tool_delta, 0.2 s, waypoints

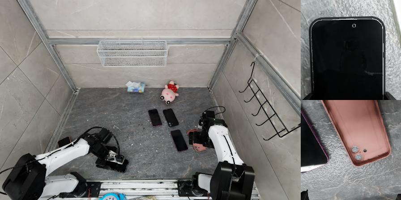R 282 787 326, 1 100 6, 99 0 -17, 90. L -215 855 247, 32 94 -14, -28 -5 -96, 74. Camera 888, 0 77 64, 100 0 0

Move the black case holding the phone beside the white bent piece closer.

R500500500500500499501 L510496510502508507481
